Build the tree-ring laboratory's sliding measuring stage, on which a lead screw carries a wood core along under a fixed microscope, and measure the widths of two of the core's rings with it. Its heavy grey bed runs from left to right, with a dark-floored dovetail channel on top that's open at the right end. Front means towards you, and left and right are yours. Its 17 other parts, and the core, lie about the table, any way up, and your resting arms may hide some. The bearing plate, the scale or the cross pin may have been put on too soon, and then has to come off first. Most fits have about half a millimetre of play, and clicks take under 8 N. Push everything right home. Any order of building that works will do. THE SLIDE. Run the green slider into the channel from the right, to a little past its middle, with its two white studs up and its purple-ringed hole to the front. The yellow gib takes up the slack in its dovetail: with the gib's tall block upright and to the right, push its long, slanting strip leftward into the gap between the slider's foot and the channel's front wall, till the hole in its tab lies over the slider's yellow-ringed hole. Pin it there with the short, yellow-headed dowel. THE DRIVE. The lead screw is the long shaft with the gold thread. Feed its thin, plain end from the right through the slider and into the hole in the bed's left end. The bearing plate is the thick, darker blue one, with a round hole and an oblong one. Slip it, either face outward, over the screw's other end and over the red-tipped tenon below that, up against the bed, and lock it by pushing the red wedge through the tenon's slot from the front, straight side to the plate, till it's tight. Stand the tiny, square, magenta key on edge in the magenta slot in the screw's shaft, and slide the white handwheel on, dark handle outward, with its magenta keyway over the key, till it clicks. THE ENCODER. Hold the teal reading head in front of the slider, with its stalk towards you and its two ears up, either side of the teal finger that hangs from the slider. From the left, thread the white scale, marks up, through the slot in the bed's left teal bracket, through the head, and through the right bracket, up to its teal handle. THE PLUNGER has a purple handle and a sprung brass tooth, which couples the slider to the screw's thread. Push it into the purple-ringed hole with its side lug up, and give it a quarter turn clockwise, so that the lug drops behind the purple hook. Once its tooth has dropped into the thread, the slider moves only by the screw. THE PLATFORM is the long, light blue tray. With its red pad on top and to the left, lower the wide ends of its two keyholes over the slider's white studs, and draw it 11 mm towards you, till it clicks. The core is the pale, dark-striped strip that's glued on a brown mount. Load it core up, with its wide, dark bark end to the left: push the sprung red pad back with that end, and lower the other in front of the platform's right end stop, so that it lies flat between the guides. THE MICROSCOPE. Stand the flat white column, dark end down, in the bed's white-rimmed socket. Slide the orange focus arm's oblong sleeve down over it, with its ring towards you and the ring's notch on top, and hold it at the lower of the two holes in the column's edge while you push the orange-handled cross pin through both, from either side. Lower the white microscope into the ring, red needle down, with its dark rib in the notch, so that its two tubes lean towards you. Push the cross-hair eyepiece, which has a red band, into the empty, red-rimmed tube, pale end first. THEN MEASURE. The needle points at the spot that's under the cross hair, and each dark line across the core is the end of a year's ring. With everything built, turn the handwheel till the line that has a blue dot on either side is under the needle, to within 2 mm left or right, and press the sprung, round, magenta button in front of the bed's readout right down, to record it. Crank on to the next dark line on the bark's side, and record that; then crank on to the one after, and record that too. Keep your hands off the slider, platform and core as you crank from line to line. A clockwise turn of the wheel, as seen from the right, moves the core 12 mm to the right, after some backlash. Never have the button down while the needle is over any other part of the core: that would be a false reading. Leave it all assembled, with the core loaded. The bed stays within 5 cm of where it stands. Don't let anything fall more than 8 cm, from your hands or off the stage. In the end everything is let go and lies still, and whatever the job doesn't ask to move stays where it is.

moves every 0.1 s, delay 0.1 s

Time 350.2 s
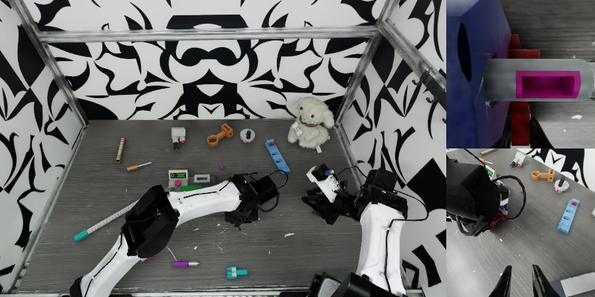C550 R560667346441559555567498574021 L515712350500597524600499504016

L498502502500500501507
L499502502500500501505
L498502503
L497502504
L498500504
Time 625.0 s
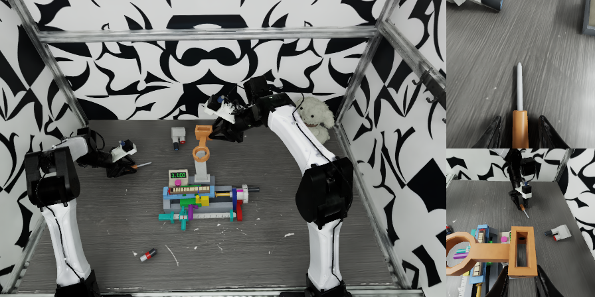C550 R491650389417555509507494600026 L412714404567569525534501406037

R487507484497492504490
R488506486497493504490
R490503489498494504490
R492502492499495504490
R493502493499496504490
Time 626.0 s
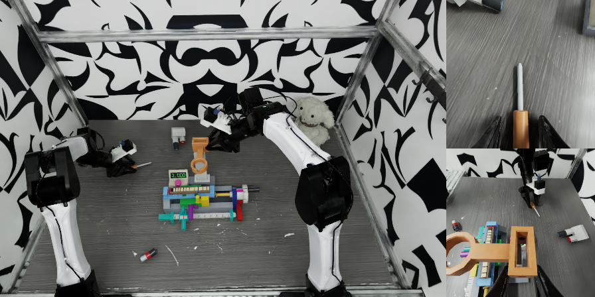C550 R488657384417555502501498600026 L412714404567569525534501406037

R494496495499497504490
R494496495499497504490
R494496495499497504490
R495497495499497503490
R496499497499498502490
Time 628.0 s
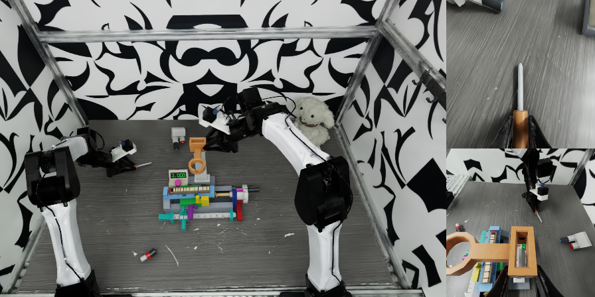C550 R486655383415552500498497600026 L412713404567569525534501406014

L500501499500500500492
hold
L500501499
L501502499
L501501499
L500501498
L500501498
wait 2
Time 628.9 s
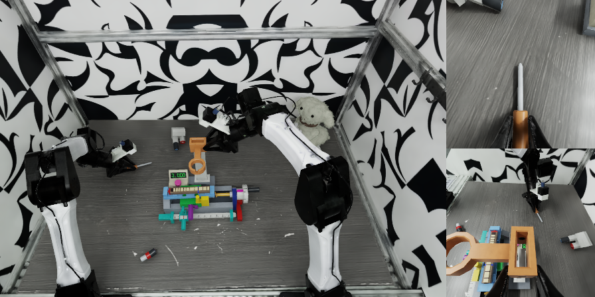C550 R486655383415552499498498600026 L412714404567569525534501406014

hold
L501488500
L502476500
L511466499505502502490
L518459500511504504490
L529459498516507506490
L535464497519509507490
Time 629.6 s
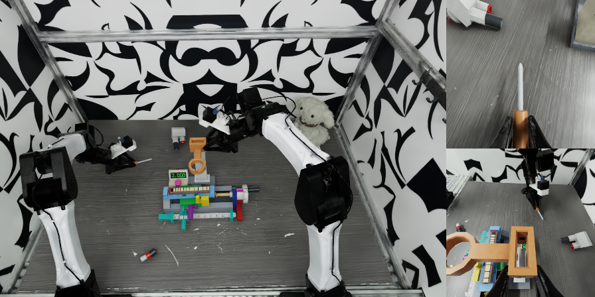C550 R486655383415552499498498600026 L414706403567569527533504406014

L536470496521509508490
L534473496523508508490
L532472495525508507490
L531469495527507507490
L530467494528507506490
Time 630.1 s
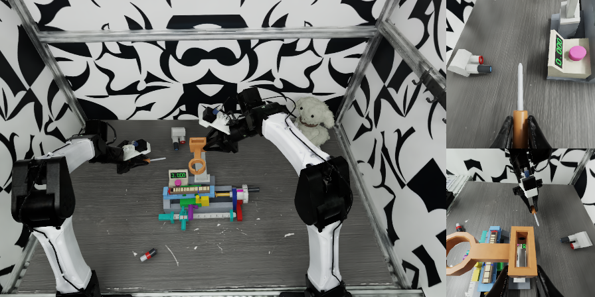C550 R486655383415552499498498600026 L432692395567566534519530406014

L530467492528507506490
L527469491527507505490
L523473492525505504490
L518478495522504503490
L514483498519503503490
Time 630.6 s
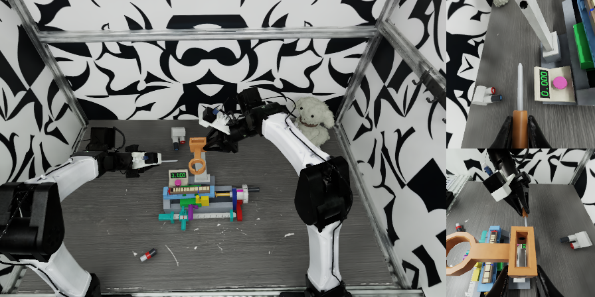C550 R486656383415552499498498600026 L445681386569557544507555417014

L512485500516502502490
L510488501514501502490
L508489502512500502490
L506490504510500502490
L503492506508499502490
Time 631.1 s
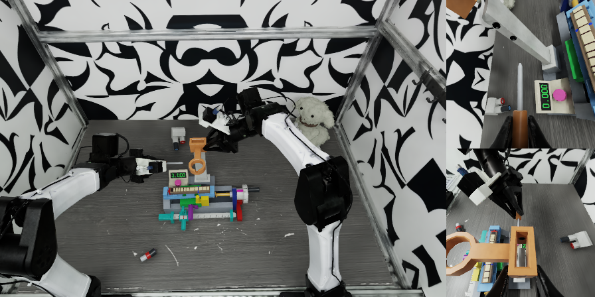C550 R486656383415552499498498600026 L450677382571551548503567425014

L504494507506498501490
L505496507505498501490
L507497507504498501490
L507496507504498501490
L504497508504498501490
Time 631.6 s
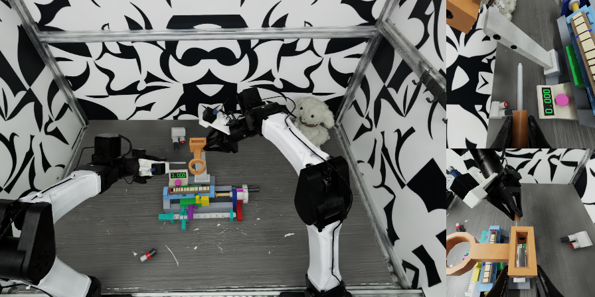C550 R486656383415552499498498600026 L453676382571550549501569428014

L501497508503497501490
L499497508503497501490
L499498507503497500490
L500497507503497500490
L500497507503498500490
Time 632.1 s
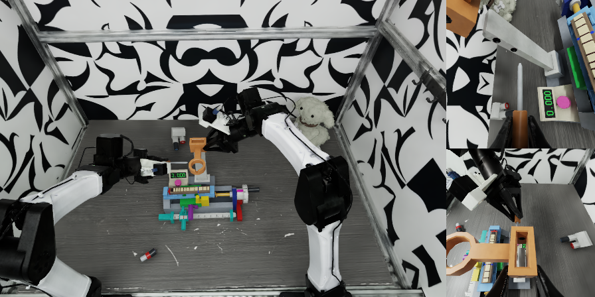C550 R486656383415552499498498600026 L454676382571550550501570429014

L500497507
L499498505
L500499504
L500500502
hold
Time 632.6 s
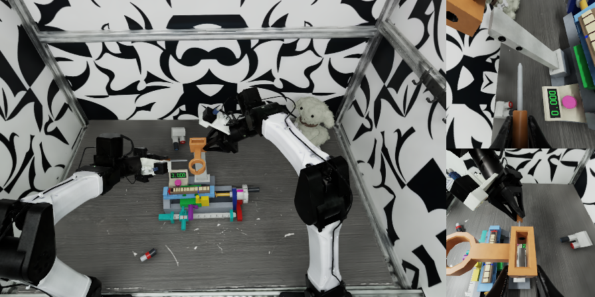C550 R486656383415552499498498600026 L453675383570548553502572431014

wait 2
R501502501
R502504503498500501490
R502504503
R501506502
R501506501498499501490
R502503500
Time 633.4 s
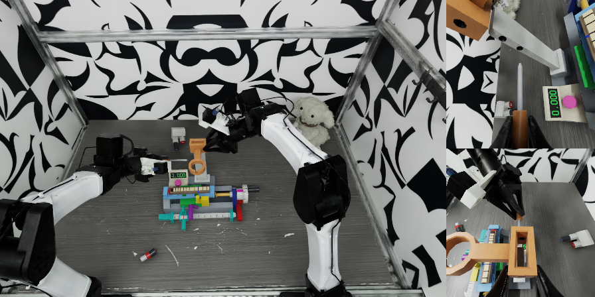C550 R486657383415553499498499600026 L453675384570548553502572431014

R501502500
hold
R501499499
R501498499
R501499499
R501498499
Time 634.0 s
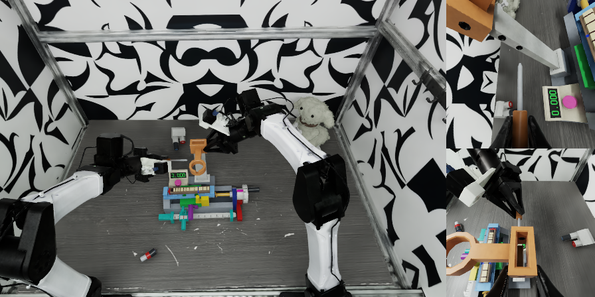C550 R486658384415553499498499600026 L453675384570548553502572431014

R500499498
hold
hold
hold
hold
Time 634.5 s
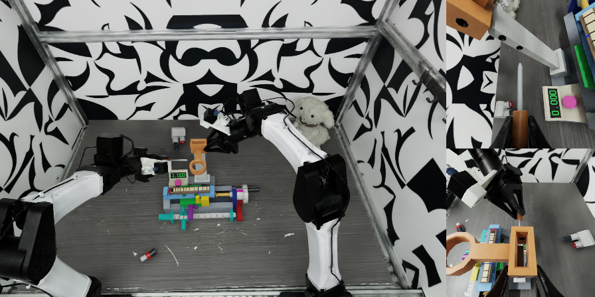C550 R487658383415552498497500600026 L453675384570548553502572431014

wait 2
R500502499
R500503499
R500504499
R499504498
R499503498
R499503499
R499503499
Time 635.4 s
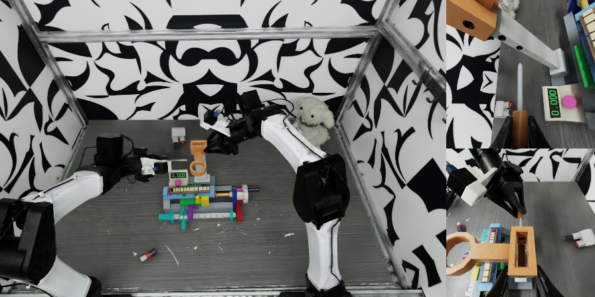C550 R487659383415552497497501600026 L453675384570549552502572431014

R499503499
R499504499
R499504499
R499503499
R499504499
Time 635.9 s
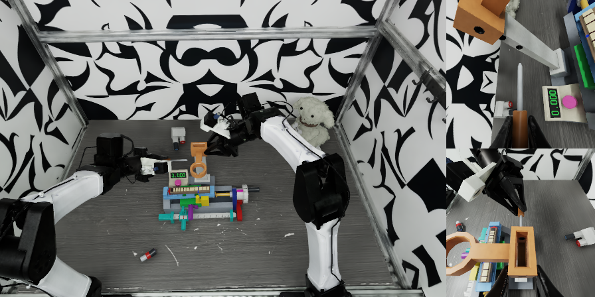C550 R487662383415552497497501600026 L453675384570549552502572431014

R499504500
R499505500
R499505500
R499506499
R499506499
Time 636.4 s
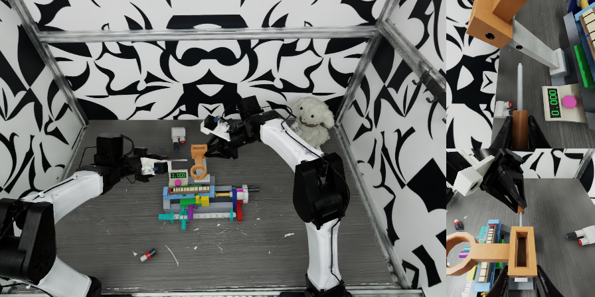C550 R487664383415552497497501600026 L453675384570549552502572431014

R499506499
R499506499
R499503499
hold
hold
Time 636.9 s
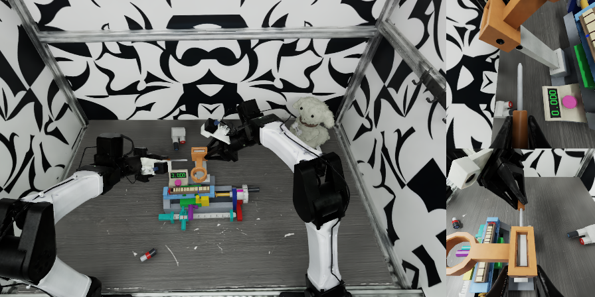C550 R487667383415552497497501600026 L453675384570549552502572431014

hold
R500502499
R500504500500500500490
R500505500
R500506500
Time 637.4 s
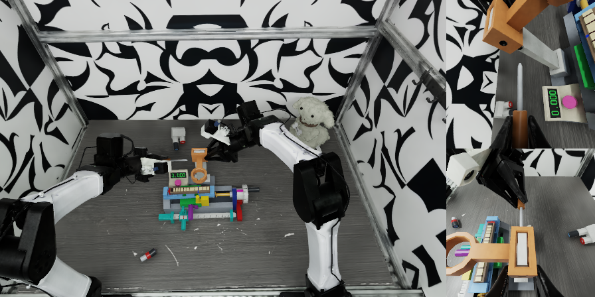C550 R487668383414552497497501600026 L454675384570549552502572431014

R499508500
R499509500
R499509500
R500510500
R500509501
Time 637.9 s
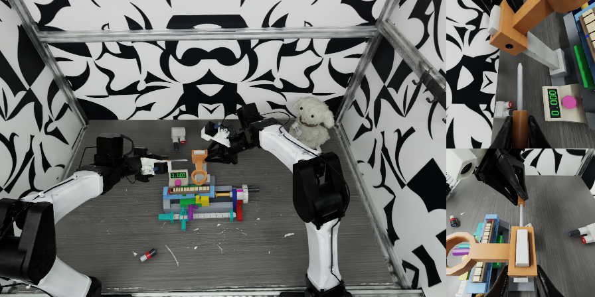C550 R487671383414552497497500600026 L454675384570549552502572431014

R500508501
R499508500
R499508500
R500509500
R500508501
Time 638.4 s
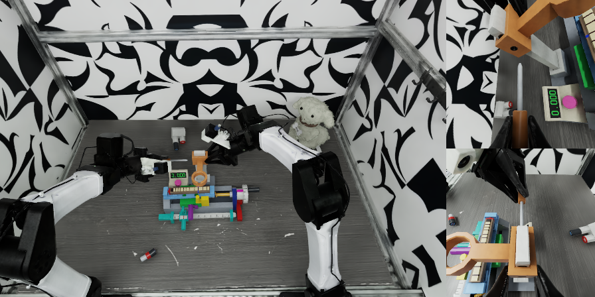C550 R487672383414551497497500600026 L454675384570549552502572431014

R500507501
R499506501
R499506501
R499506500
R500506500
R500506500
R500505500
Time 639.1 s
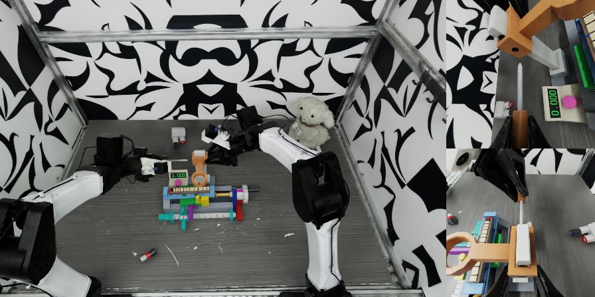C550 R487673383414551497497500600026 L454675384570549552502572431014

R500503500
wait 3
R500500500 L502500500
R500501500 L504500500
L507500500
L508500501
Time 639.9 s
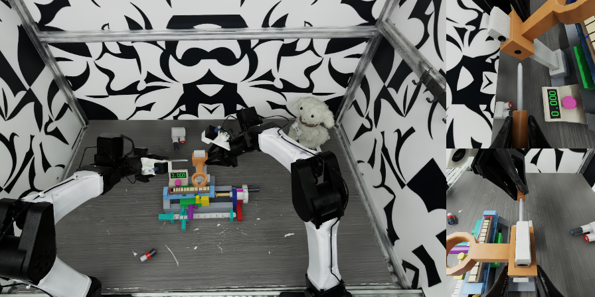C550 R487674383414552497497500600026 L454675383570549552502572431014

L507500502499499499490
L506499503
L503499504
L501498504
L499498505501497500490
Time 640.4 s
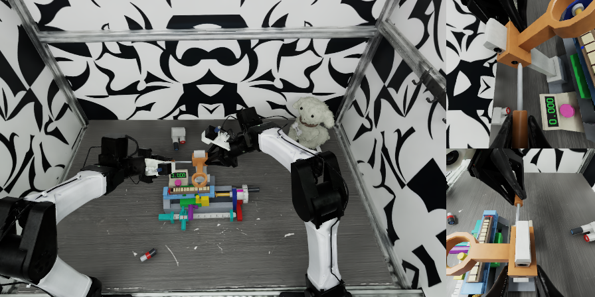C550 R487674383414552497497500600026 L457675383572549550501571430014

L499499505501497500490
L498499505501497500490
L498499504501497500490
L499500503
L499501502
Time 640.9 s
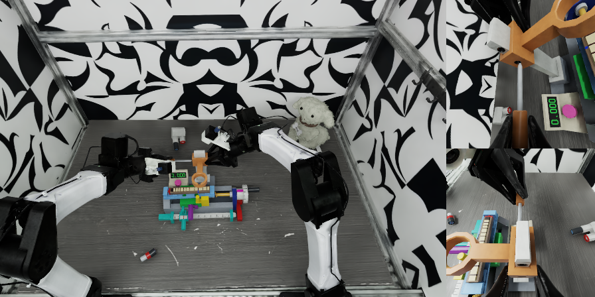C550 R487674383414552497497500600026 L457675383571548551502572430014

hold
hold
L499502499
L500502499
L500502498
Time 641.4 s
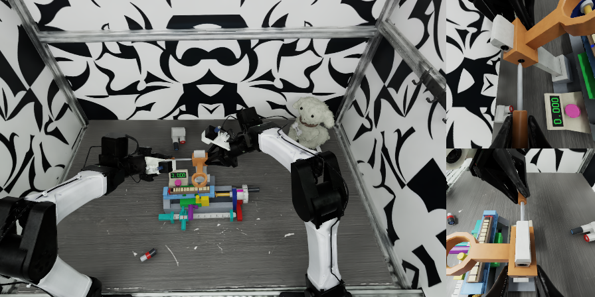C550 R487674383414552497497500600026 L457674384571548553503572431014

L500502498
L500502499
L500502498
L500502499
L500502498
L500503498
L501503498
L501503498
L502501499
L502500500
L503500500
L503499501
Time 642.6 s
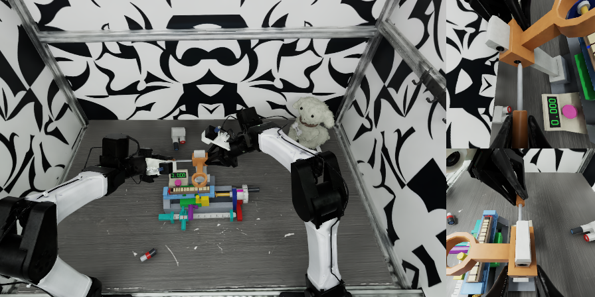C550 R487675383414552497497500600026 L457675383571548552503572430014

L502500501
L502500501
L503499501
L504500501
L505500501
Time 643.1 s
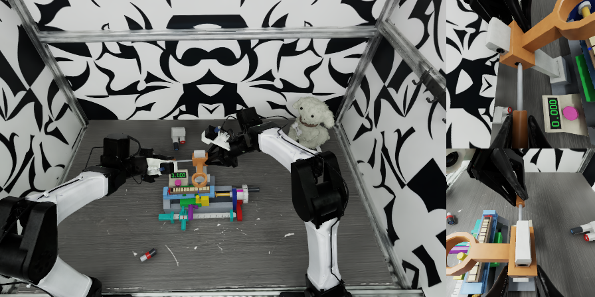C550 R487675383415552497497500600026 L458675384570548552503572430014

L506500501
L506500501
L506501500
L506501500
L506501500
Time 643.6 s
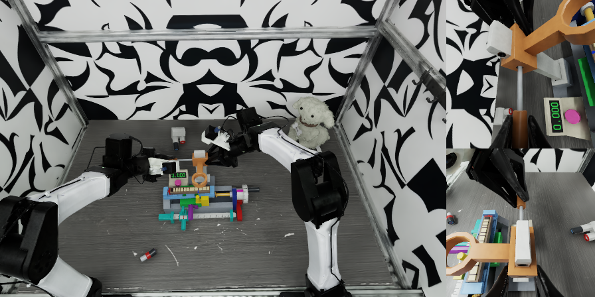C550 R487675383415552497497500600026 L460675384570547553503572431014

L506501500
L506501500
L505501500
L503501500
L502501500
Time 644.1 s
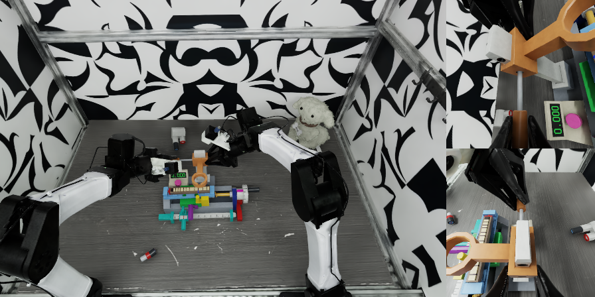C550 R487675383415552497497500600026 L461675384570547553503572431014

L502501500
L502501500
L502501500
hold
hold
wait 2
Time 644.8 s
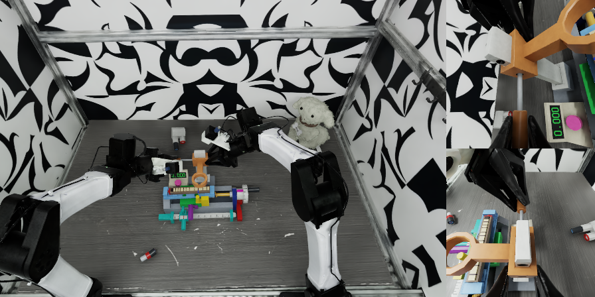C550 R487675383415552497497501600026 L462675384571547553503572431014

L502500499
L504500499
L506500500
L507500500
L507500500
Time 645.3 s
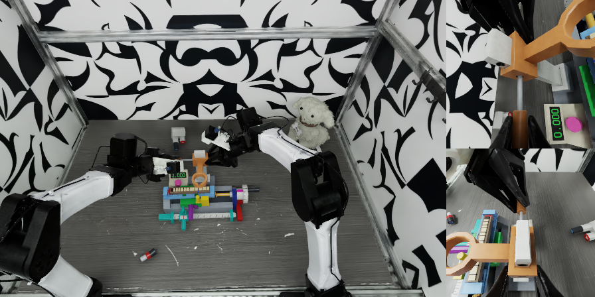C550 R487675383415552497497501600026 L463675384571548552503572430014

L507500500
L508500500
L508500500
L508500500
L507500500
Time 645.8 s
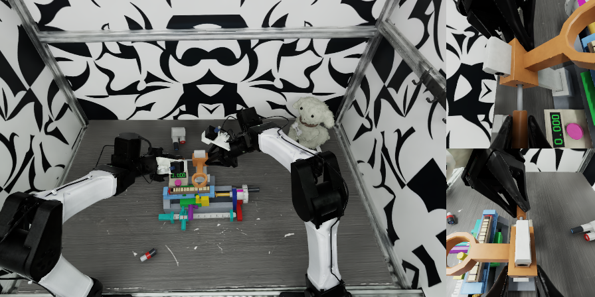C550 R487675383415552497497501600026 L465675384570548552503572430014

L507500500
L507500500
L507500500
L506500500
L506500500
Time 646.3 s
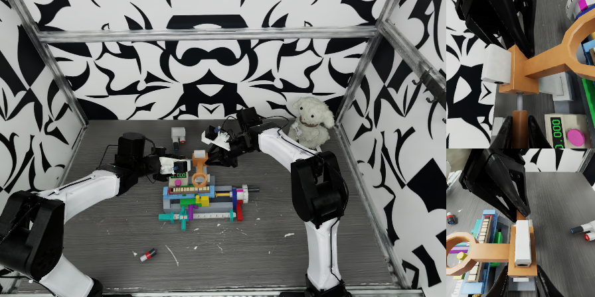C550 R487675383415552497497501600026 L467675384570548552503572430014

L505500500
L505500500
L505500500
L505500500
L505500500
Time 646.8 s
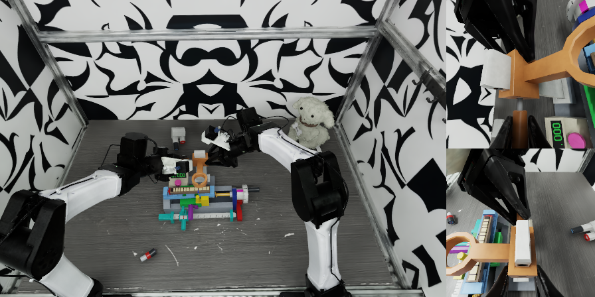C550 R487675383415552497497501600026 L469675384570548552503572430014

L505500500
L506500500
L506500500
L507500500
L507500500
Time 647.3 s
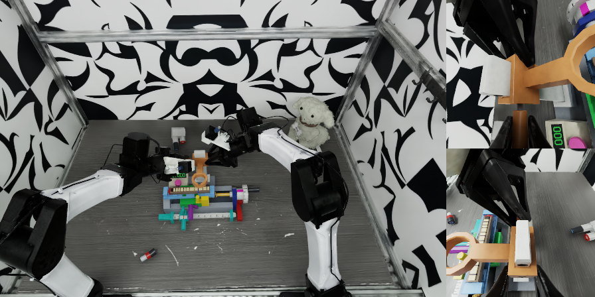C550 R487675383415552497497501600026 L471675384570548552503572430014

L507500500
L505500500
L503500500
hold
hold
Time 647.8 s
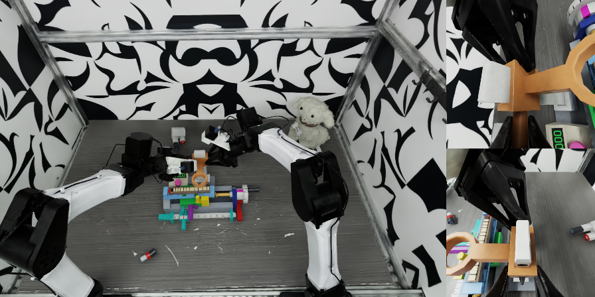C550 R487675383415552497497501600026 L472675384570548552503572430014

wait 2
R500499500501499500516 L501500500500500500517
R500499500500499500516 L501500500500500500517
R500499500500499500513 L501500500500500500514
L497497502
R501502500 L496496503
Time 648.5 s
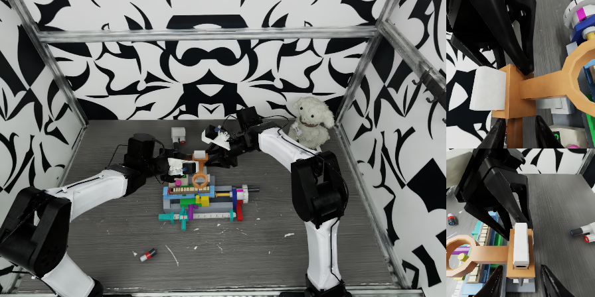C550 R486674383414551497497500600040 L474676384571549551502571429030

R501504500 L496496503
R501504500 L498496502
R501504500 L498496502
R501504500 L498496502
R500504500 L498496502
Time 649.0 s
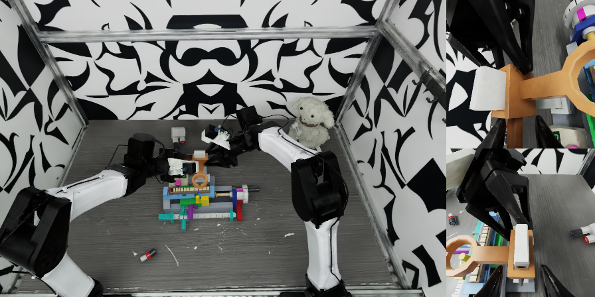C550 R486674383414551496496500600041 L474676384571549551502571429030

R500503501 L498496502
L499496501
L499496501
L500496501
L500496501
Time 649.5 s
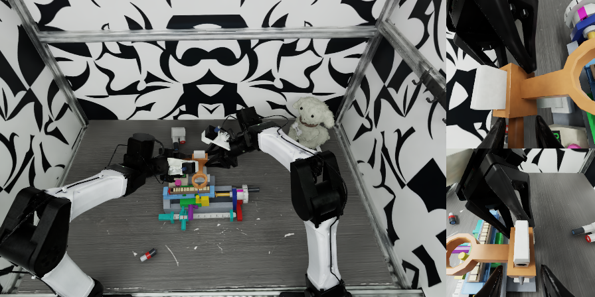C550 R486675383414551496496501600041 L473676384570549551502571429030

L500496500
L500497500
L500497500
L500497501
L500498500
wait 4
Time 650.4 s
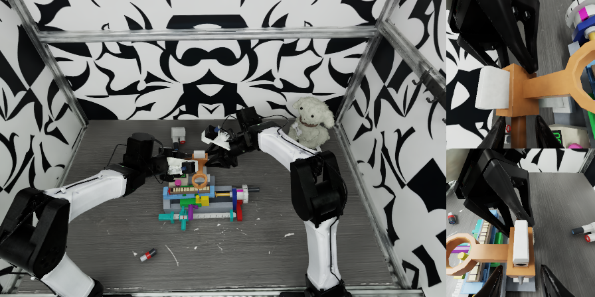C550 R487675383414552496496501600041 L473675384570549552502571430030

hold
R507496500 L494497497
R514492501 L487494494
R518488497501500500500 L480490490499499500500
R521483495 L478491484
R520478485503500500500 L479495484495500501500
R518471477504499500500 L480500486492499501500
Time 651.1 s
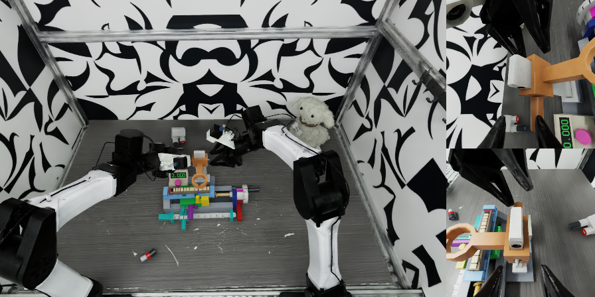C550 R491675384415553497497502600041 L467667384569545557506574434030

R519465467507498499500 L478502489489497501500
R521464462508498498500 L476498491487495501500
R521473465506499497500 L479493493489495500500
R522479463505499497500 L477485492489494498540
R523484462505499496500 L473484490488492498540
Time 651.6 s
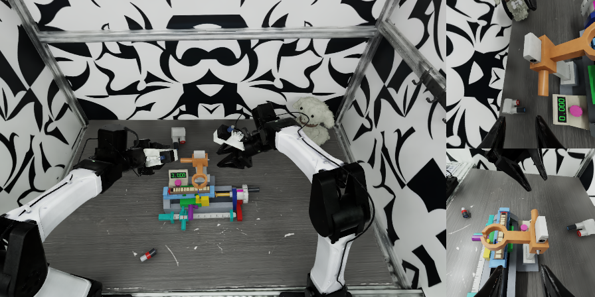C550 R497664375416554500496494600041 L457663383564549559511570430030

R525486457505499496500 L469483488486490498528
R525485455506499496500 L470484486486490497508
R525486454506499496500 L472487485485489497500
R525489454506499495500 L473491485484489497500
R518494466504499496500 L483499487486492498500
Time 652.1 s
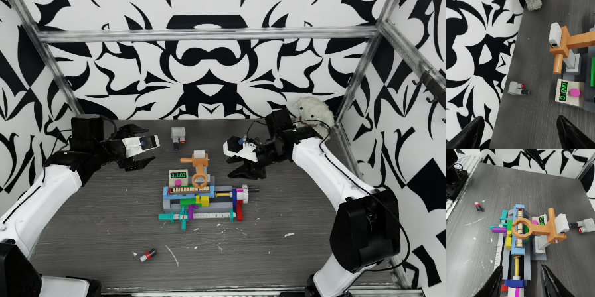C550 R506657360418558504495486599041 L444651381556552564525564427076

R516501465504498495500 L490507498486490498500
R516506461505498494500 L495514508484488497500
R516509459504498494500 L497515514485488497500
R501515469509498493500 L499521525485485497500
R487524481512497491500 L502527529484483497500
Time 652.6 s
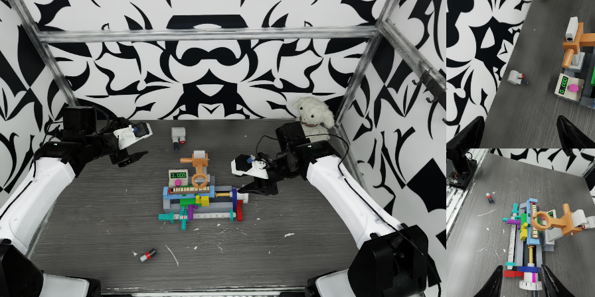C550 R512656347422562507492479598041 L439648383548557566538555425076

R483527490511497491500 L503526526486485498500
R477525499513501493500 L502525526487484498500
R473520506516503495500 L501523525489484498500
R467521506518504496500 L503523528489483498500
R463515503520505500500 L504526529490483498500
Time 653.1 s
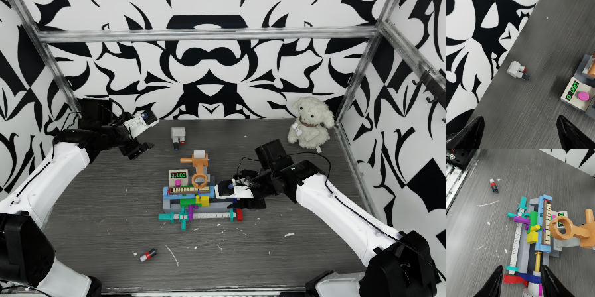C550 R503668341429569510482468593041 L439654394538564567553544428076

R462510503521508503500 L504528530490482498500
R462506502521509506500 L504528529491482498500
R461495499521511511500 L505528530492481497500
R461488496521512515500 L505529531493480497500
R466484495518512517500 L505527528494481497500
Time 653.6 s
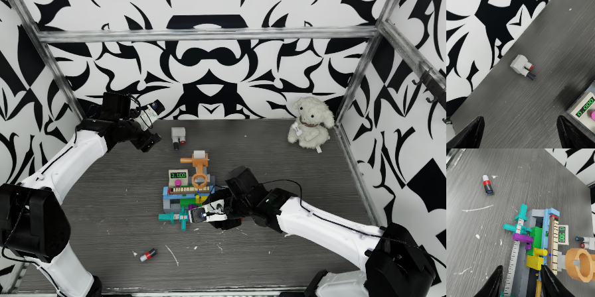C550 R487677336430567524481450585041 L440661404525569568569536437076

R469477491516512521500 L507531531495479497500
R471472487515512524500 L508534533496476497500
R480473491511511521500 L507529527497481498500
R485470490509510522500 L508533526497480498500
R488468489507511524500 L507534527498477498500
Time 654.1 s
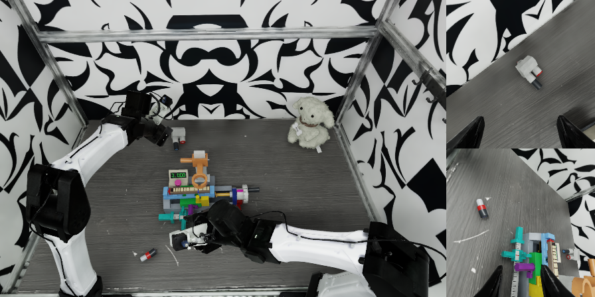C550 R475677326423552536493436577041 L444669415512571569583531454076

R493473491506509520500 L506528523499482498500
R496476495504506516500 L509535522499480498500
R500476505503507513500 L509540522499478498500
R502480507502506510500 L512543527502474498500
R503485504501504508500 L515550525503473497500
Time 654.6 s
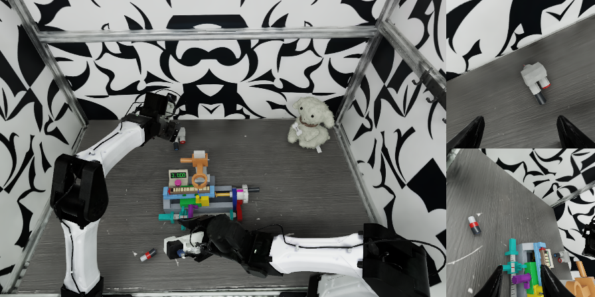C550 R471673323419540543505432573041 L447677424498570571593527476076

R504487503501503507500 L513551519503473498500
R503489502501502506500 L509545516504475498500
R501493501500501504500 L505535512504479499500
R500497500 L502529508505482499500
L502527506504485500500
